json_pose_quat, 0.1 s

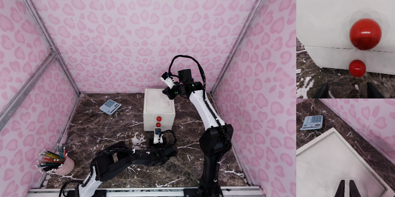R 516 -123 263, 51 56 -65, 74 -67 0, 8. L 322 -70 57, 92 8 -38, 8 -100 -2, 54. Camera -78 -12 896, 65 -1 -76, -1 -100 0
{"right": {"position": [0.516, -0.123, 0.263], "rotation": [0.168, -0.830, -0.370, -0.382], "gripper": 0.008}, "left": {"position": [0.322, -0.070, 0.057], "rotation": [0.030, -0.831, -0.027, -0.554], "gripper": 0.054}}

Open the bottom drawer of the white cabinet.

{"right": {"position": [0.515, -0.111, 0.259], "rotation": [0.179, -0.824, -0.386, -0.375], "gripper": 0.007}, "left": {"position": [0.316, -0.078, 0.058], "rotation": [0.033, -0.832, -0.026, -0.553], "gripper": 0.055}}
